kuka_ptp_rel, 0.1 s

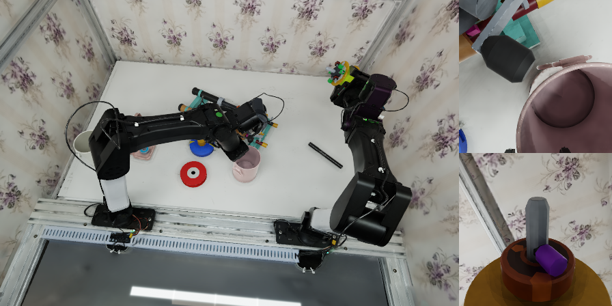R joints -16 76 55 8 -16 105, 430 -371 295, 98 3 -20, -20 32 -92, 60. L joints -58 106 87 -52 -3 -8, 230 -52 121, 22 -25 -94, -76 -65 0, 27. Camera -188 -47 839, 50 3 -87, 9 -100 2

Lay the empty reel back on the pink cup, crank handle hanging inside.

R: GRIP(52.3)
L: PTP_REL {A1 0.90, A2 -0.82, A3 0.67, A4 -0.35, A5 0.86, A6 1.54}
L: GRIP(31.8)
